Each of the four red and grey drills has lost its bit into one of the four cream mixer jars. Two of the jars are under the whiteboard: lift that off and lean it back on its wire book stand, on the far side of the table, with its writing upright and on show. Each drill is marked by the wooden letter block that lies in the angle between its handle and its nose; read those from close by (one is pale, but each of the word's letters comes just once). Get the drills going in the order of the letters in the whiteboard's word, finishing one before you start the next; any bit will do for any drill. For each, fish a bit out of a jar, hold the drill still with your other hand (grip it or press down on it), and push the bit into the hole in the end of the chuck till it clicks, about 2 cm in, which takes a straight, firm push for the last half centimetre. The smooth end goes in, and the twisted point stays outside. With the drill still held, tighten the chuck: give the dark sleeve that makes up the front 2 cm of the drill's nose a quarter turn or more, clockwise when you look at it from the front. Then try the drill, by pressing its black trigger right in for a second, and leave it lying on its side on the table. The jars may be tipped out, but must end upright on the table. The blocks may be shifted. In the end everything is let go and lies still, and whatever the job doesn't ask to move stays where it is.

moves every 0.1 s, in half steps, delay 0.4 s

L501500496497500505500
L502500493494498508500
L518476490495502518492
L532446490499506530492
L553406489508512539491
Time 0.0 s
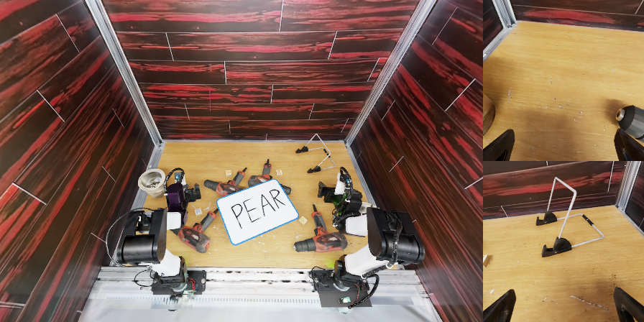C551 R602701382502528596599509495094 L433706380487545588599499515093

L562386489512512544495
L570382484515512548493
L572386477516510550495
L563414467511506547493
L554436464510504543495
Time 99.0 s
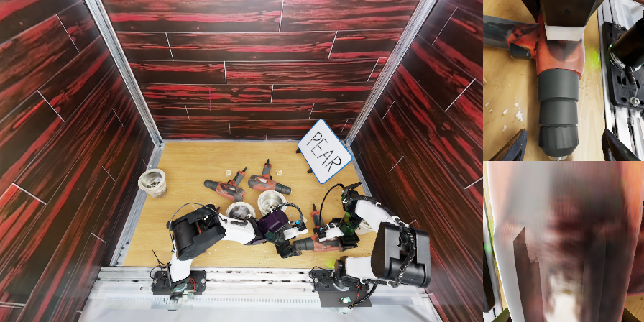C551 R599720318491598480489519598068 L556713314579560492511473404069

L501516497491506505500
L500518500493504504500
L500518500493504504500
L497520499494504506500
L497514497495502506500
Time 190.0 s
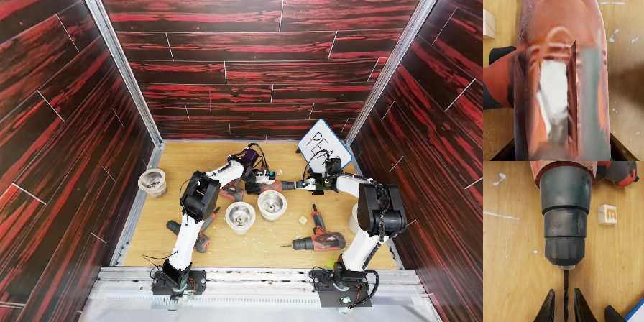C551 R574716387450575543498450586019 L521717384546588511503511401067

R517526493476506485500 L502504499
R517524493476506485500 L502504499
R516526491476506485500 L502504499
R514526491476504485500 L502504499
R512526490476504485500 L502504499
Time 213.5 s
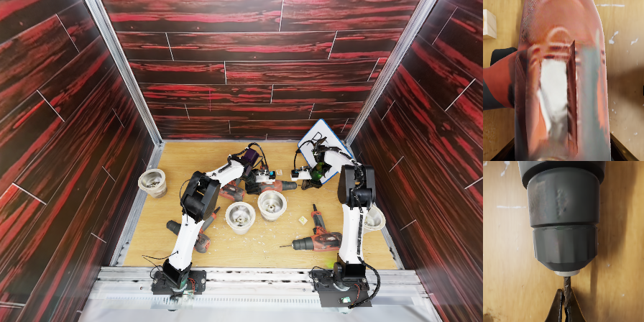C551 R576724385462592488500513599012 L521717384546588511504510401067

R501500510 L500506500
R503500510504498499500 L500506500
R504496511505494496500 L500506500
R506494513505492496500 L500506500
R505496517507492496500 L500506500
R504498520508494498500 L500506500
R503500516508494498500 L500506500
R502504514506496498500 L500506500
R506508511506496498500 L500506500
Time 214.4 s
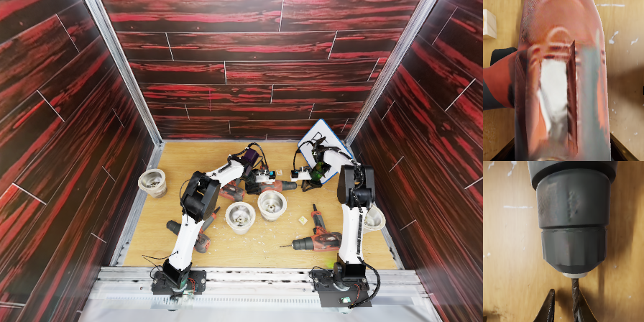C551 R576723385464592487499514599019 L521717384546588511504510401067

R507514508503496497500 L500506500
R507516508 L500506500
R507516508 L500506500
R507516508 L500506500
R507516508 L500506500
R507514508 L500506500
R507516508503496497481 L500506500
R507516508503496497481 L500506500
R509514501499496498493 L500506500
R508514498 L500506500
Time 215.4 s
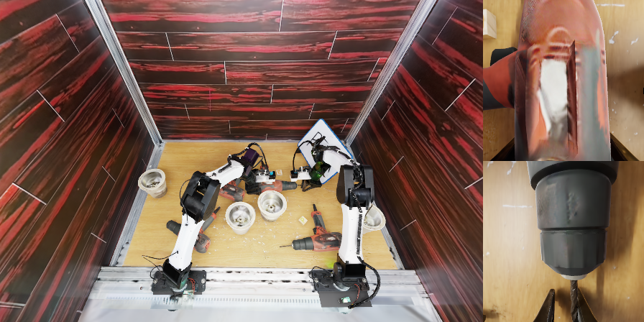C551 R576723385465593486498514599019 L521717384546588511504510401067

R508514498 L500506500
R508514498 L500506500
R508512498 L500506500
R508514498 L500506500
R508514498 L500506500
R508514498 L500506500
R508514498 L500506500
R508514498 L500504500
R508514498 L500506500
R508512498 L500506500
R508514498 L500506500
R508514498 L500506500
R508514498 L500506500
R508512498 L500506500
R508514498 L500506500
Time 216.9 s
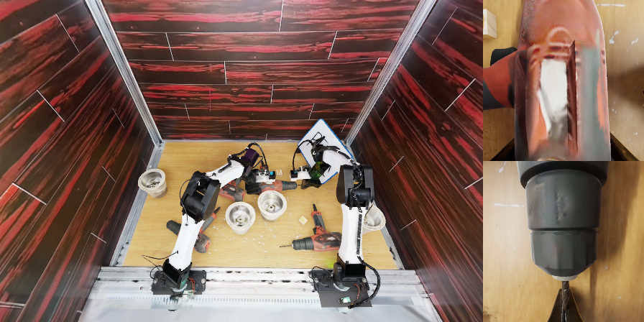C551 R576724387465593489497511599002 L521717384546588511504510401067

R499512496497500503498 L506508498499502498490
R488510495497500509498 L511510494499502496490
R474526490492498515498 L527516485498506492490
R458540482490494520498 L543522476496512489490
R442558468485492524498 L561530466495516485490
R423576455477490526498 L578538454492520482490
R425574457478490522498 L575538453493520483490
R427572460480488517498 L572538456493520483490
R409592445474484517498 L592546441491526480490
R390610430469482516498 L613552426490530474490
R392610432470482518498 L611552427490530474490
R395602433472482517498 L609552427490530474490
R395600433472482517498 L610550429490530474490
R395600435472482517498 L610548431490530474490
R395600435472482517498 L612548431490530474490
R395600435472482517498 L610552429490530474490
R395600435472482517498 L609552427490530476490
R395600435472482517498 L609552427490530476490
R395600435472482517498 L610550429490530474490
R395600435472482517498 L610550429490530474490
R395600435472482517498 L610550429490530474490
R395600433472482517498 L610552429490530474490
R395600435472482517498 L610552429490530476490
R500500500500500500498 L500500500500500500490
hold
R500506500 L500500500
R499510496 L504498501
R497508499 L504498501
R500502500500500500498 L510498497
R500500500 L510498497
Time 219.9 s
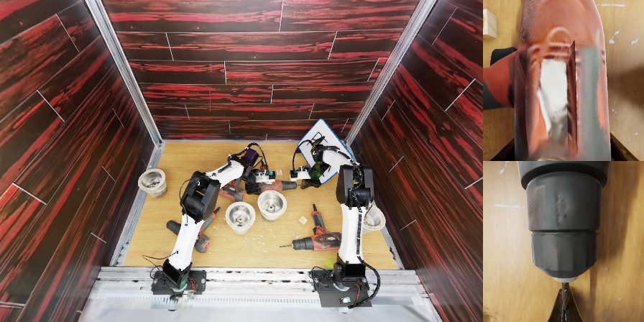C551 R576724387464593489496511599002 L521717384546588511504510401067

L510498497
L510498497
L510498497
L510498497
L510498497
L510500497
L510498497
L510498497
L510498497
L510498497
L510498497
L510500497
L510498497
L510498497
L506500498
L502500499500502500490
L500500500
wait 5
L500502500500500500490
L500504500
L500506500
L500506500
R500500500500500500520 L500504500
R500500500500500500520 L500504500
R501500502500500500515 L500504500
R499502515506500500500 L500506500
R499502515506500500500 L500504500
R499502515507500502500 L500504500
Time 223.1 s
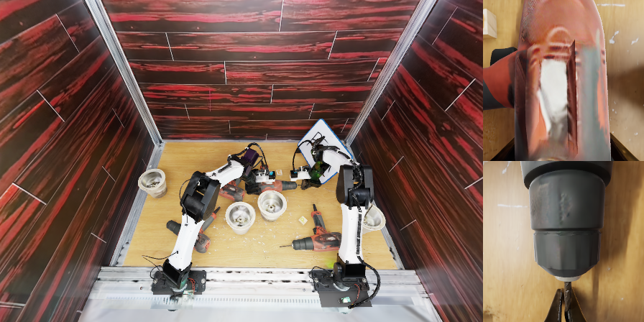C551 R576723386465593486496513599013 L521717384546588511504510401067

R500502519511500501500 L500504500
R501502523513498502500 L500504500
R504502526520498502500 L500506500
R508500531526498502500 L500506500
R514498531532498502500 L500504500
R519496534534500502500 L500504500
R524494534537500503500 L500504500
R529492537536500501500 L500504500
R531490538538498501500 L500504500
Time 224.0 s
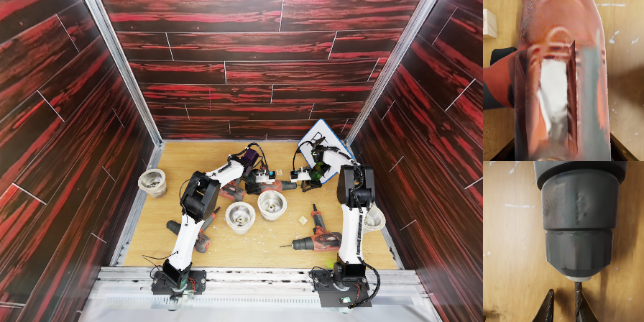C551 R576723385465593488496512599021 L521717384546588511504510401067

R533488538538500501500 L500504500
R539486538537500499500 L500504500
R542484539539500496500 L500504500
R546482540540502494500 L500504500
R553482540542502493500
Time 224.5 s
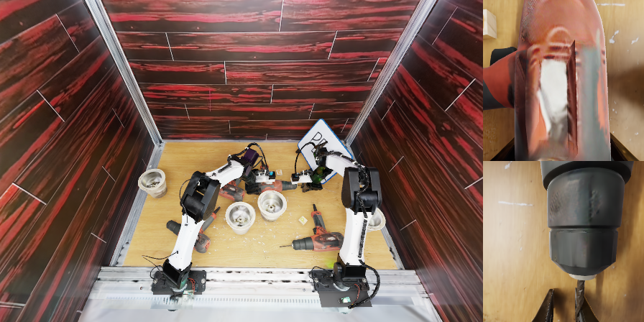C551 R576724385462592500495499600021 L521717384546588511504511401067

R558480543541502491500 L499504498
R562480543541504489500
R563480541540504487500
R563480534538506486500
R562482529533506485500 L499504498
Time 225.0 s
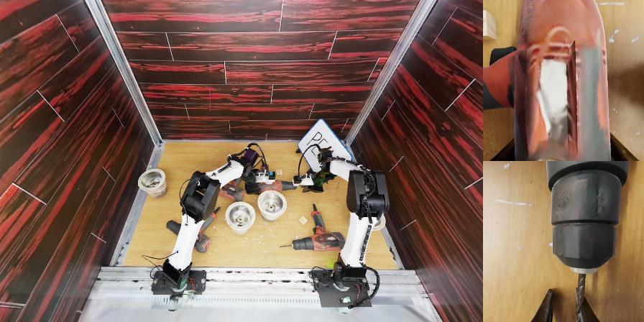C551 R576723385457590512495485599022 L521717384546588511502511401067

R560482523527508485500
R555484522520508485500 L499504498
R550484520514506485500
R548484518512506486500
R545484517510506486500
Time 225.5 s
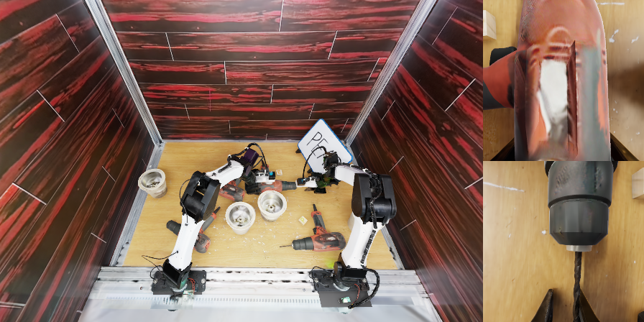C551 R579723387455586525496471596022 L521717384546588511502511401067

R545484515510506486500
R545484517510506486500
R538484513509506489500
R521486508506504492500
R509486503505500494500
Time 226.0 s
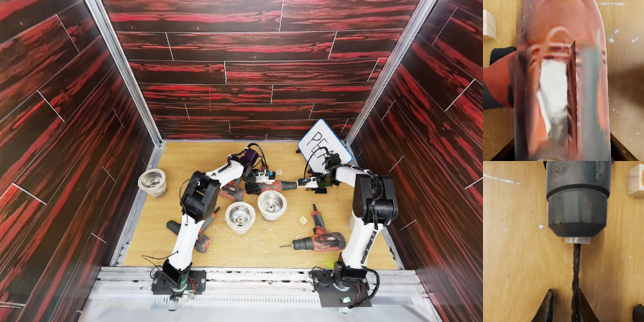C551 R581723388456586528496468595022 L521717384546588511503511401067

R505486503
R502486499
R497486499
R493486498
R489488497500498506500
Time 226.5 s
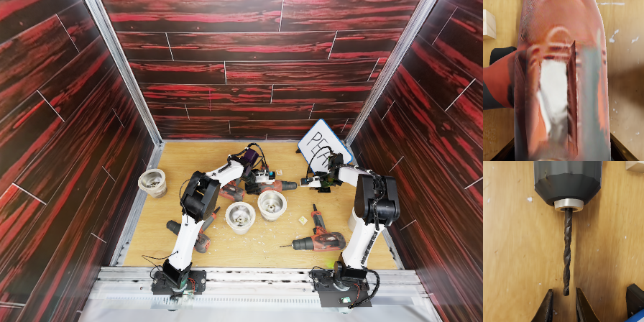C551 R586723390462587531497465594022 L521717384546588511503511401067

R489492497500498506500
R488496495498498507500
R489496497500498506500
R489496499
R494498500
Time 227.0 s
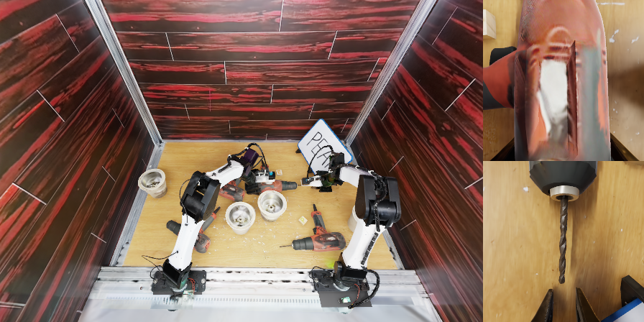C551 R588722390465588533496463593022 L521717384546588511503511401067

R496500499
hold
hold
hold
R502500499
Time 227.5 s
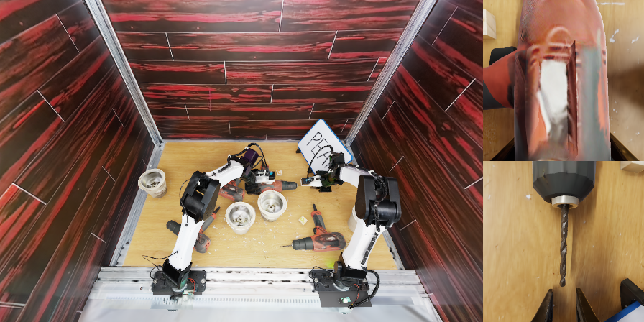C551 R587721390463587533496463593022 L521717384546588511503511401067

R503496501
R501496502
R501496502
R501494496498500501500
R503492489496498499500
R508474481 L500504494497498499490
R517458474494498500500 L499506490494498502490
R518448477494500502500 L494516468485500505490
R515448482492502502500 L489522445478502509490
R498460480485500505500 L481530420468504512490
R485472473475500508500 L470540394459504515490
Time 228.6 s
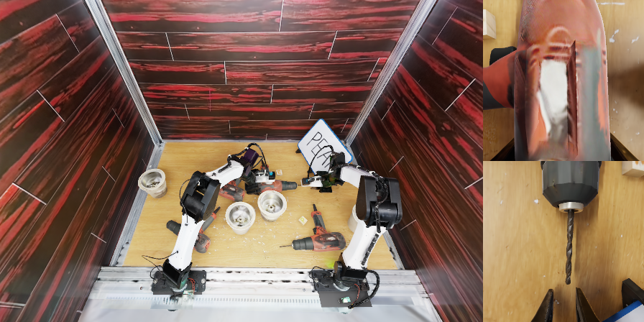C551 R586720388462587531496465594022 L521717384546588511503511401067

R469476464464498512500 L460542381457504518490
R459476458455498516500 L456540367455506518490
R459486463452498520500 L452540364455506518490
R459500463448498521500 L455540365455506518490
R471512467454500519500 L460540374455506518490
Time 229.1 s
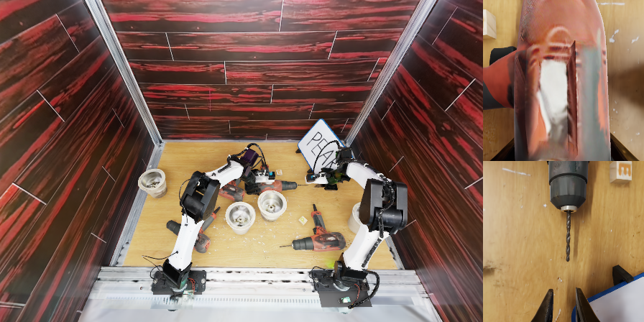C551 R588710385460588527498470595022 L520717384546588511503511401067

R480514477462502514500 L465540383455504516490
R485514480472502511500 L470538392455504516490
R489512487479502507500 L472540393455504516490
R492512488485502505500 L480530416464502512490
R494514494488502502500 L487524433471502509490
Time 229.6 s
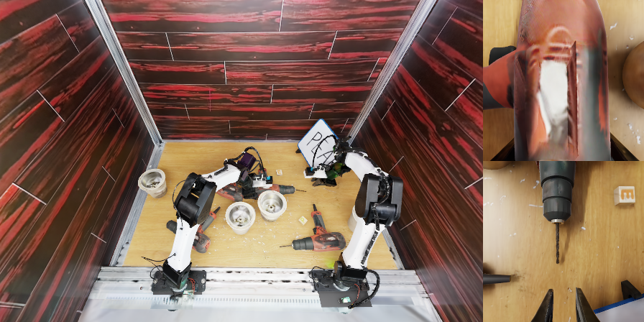C551 R583705382452587509497488599022 L517717378545588511503511401067

R494514495488502502500 L491518446477500507490
R496516495488500502500 L491518446477500507490
R496514495490500501500 L494518454481500506490
R496508495494500502500 L497514463484500503490
R497502497 L499512469488500502490
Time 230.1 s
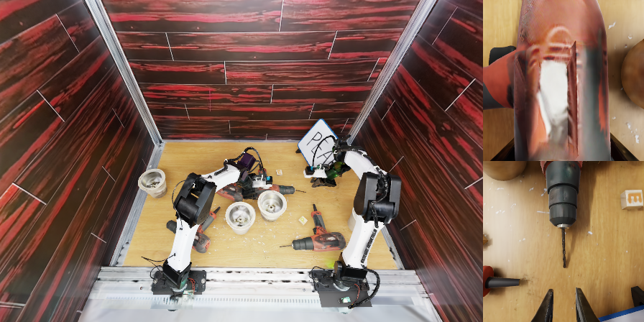C551 R582705381449586504498494600022 L517717378545588511503511401067

L500510475490500501490
L502508480492498501490
L505506484496498499490
L507504489
L509502495499498496490
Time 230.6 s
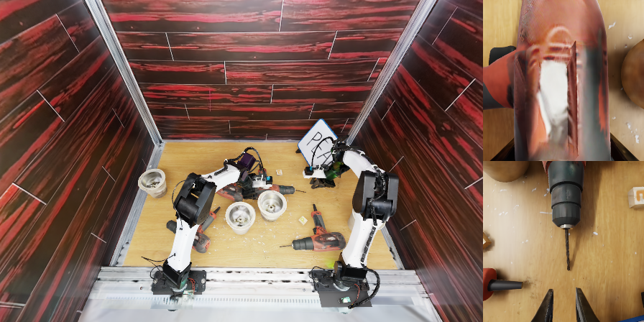C551 R582707380449586500498499600022 L517717378545588511503511401067

L509502495
L509502495
L509502495
L509502495
L509502495
L509502495
L509502495
L509502495
L509502495
L509502495
L509502495
L509502495
L509500495
L509502495
L503500497
L500500500499500496490
hold
L505500496
L505500496
L505500496
L505500496
L505500496
L505500496
R499500503 L505500496
R497502505 L505500496
R494510506502500499500 L505500496
R490516507 L505500496
R485526507 L505500496
R483530505 L505500496
R481536506 L505500496
R481538506 L505500496
R482538508 L505500496
R482536508 L505500496
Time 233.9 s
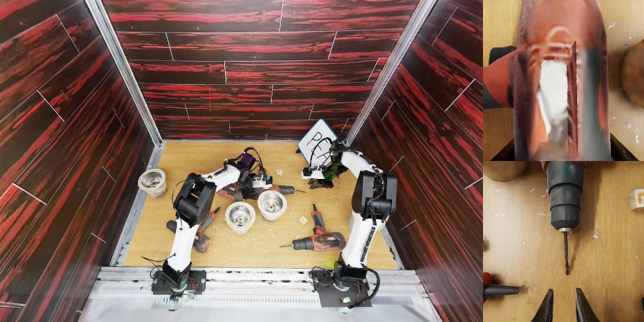C551 R580708380449586501497497600022 L517717378545588511503511401067

R482536508500506500500 L505500496
R480536509 L505500496
R480538509 L505500496
R482536508 L505500496
R488526508 L505500496
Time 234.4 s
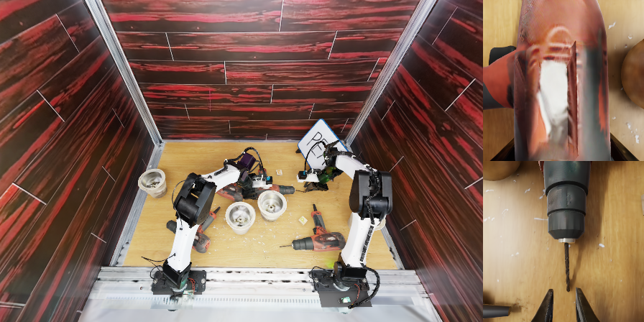C551 R576715380449586501497498600022 L517717378545588511503511401067

R489522506 L505500496
R489520506499502503500 L505500496
R490520503 L505500496
R492520501 L505500496
R493518498 L505500496
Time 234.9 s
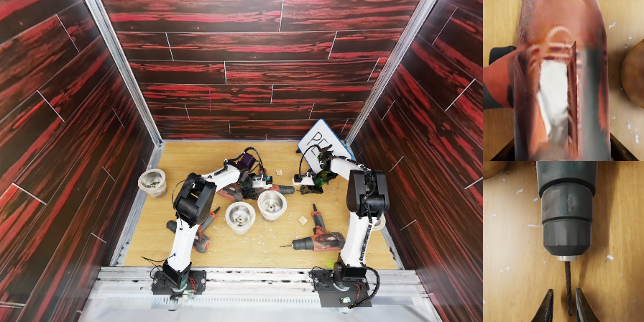C551 R573720380449586501498498600022 L517717378545588511503511401067

R497518497495500497500 L505500496
R501518496494500495500 L505500496
R503518497494502495500 L505500496
R506514498496502495500 L505500496
R506514498496502495500 L505500496
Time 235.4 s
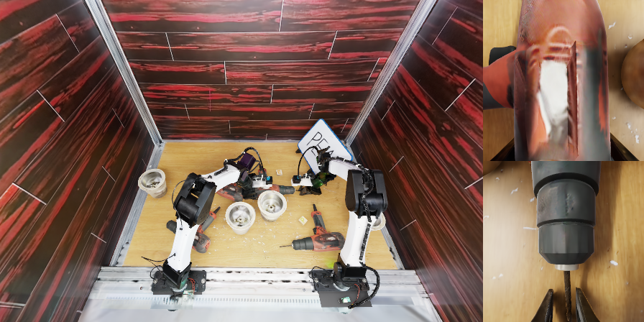C551 R571723380448586501498498600022 L517717378545588511503511401067

R506514498 L505500496
R506514498 L505500496
R506514498496502495478 L505500496
R506514498496500495478 L505500496
R506514500498500494493 L505500496
R505514503 L505500496
R504512501 L505500496
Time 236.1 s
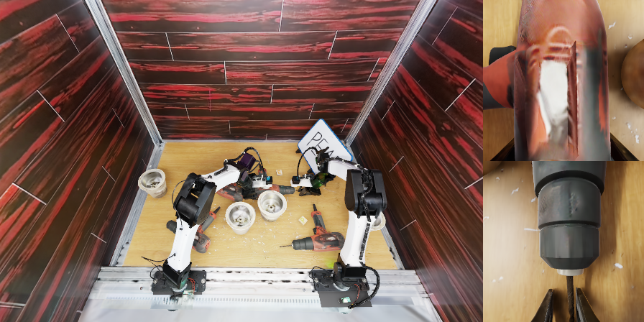C551 R571724379448586500498500600015 L517717378545588511503511401067

R504512501 L505500496
R504512501 L505500496
R504512501 L505500496
R504512501 L505500496
R504512501 L505500496
R504512501 L505500496
R504512501 L505500496
R503512501 L505500496
R503512501 L505500496
R504512501 L505500496
R504512501 L505500496
R504512501 L505500496
R504512501 L505500496
R504512501 L505500496
R497510497499498503497 L506502494
R489508493497498509497 L510506493496502495490
R475520481492494513497 L524514482496506493490
R460530467487490519497 L539524471493512490490
R442542451479486521497 L554534458489516487490
R426554433473482521497 L568546445487520485490
R428554433475482514497 L565546446485520486490
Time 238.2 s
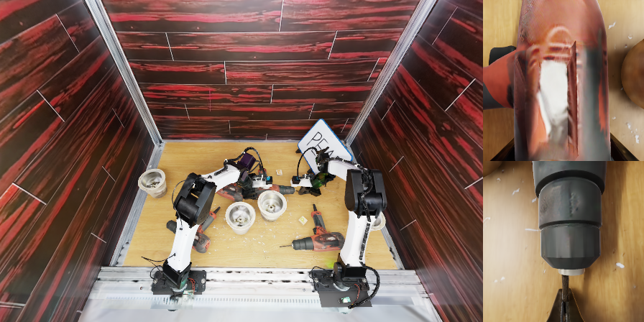C551 R571724379448586499499500600004 L517717378545588511503511401067

R429554435476482510497 L563546446486520488490
R413566417470476510497 L580558428482526485490
R395578395463472508497 L597570410479532479490
R396578397465472509497 L596570413479530481490
R398578398463472510497 L597562415481530479490
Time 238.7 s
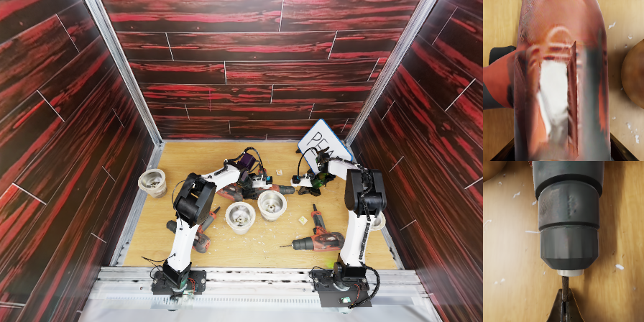C551 R570724379446584499499501600004 L517717378545588511503511401067

R398576398463472510497 L597556417483530478490
R396574399466472511497 L597556417483530478490
R397570401466472511497 L598554418483530478490
R397570401466472511497 L598554418483530478490
R399572400466472513497 L598554418483530478490
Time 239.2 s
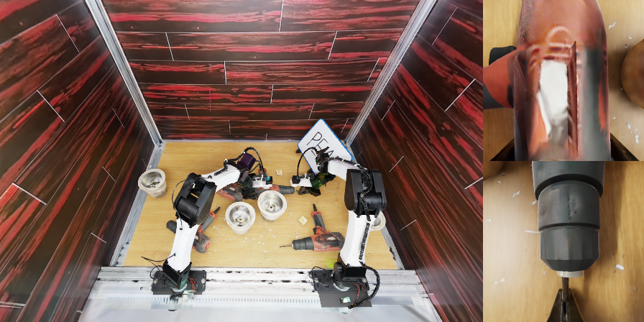C551 R570724379447585499499501600004 L517717378545588511503511401067

R397570401466472513497 L597556417483530478490
R397570401466472513497 L597556417483530478490
R397570401466474513497 L597556417483530478490
R397568401466472513497 L598554418483530478490
R397570401466472513497 L598554418483530478490
R397570401466472513497 L598554418483530478490
R500500500500500500497 L500500500500500500490
hold
R500508500 L497510499
R499510496 L503510497
R497510497 L503510497
R499508496 L507510496
R499502498500498500497 L506510494
R500500500502500499497 L506510494
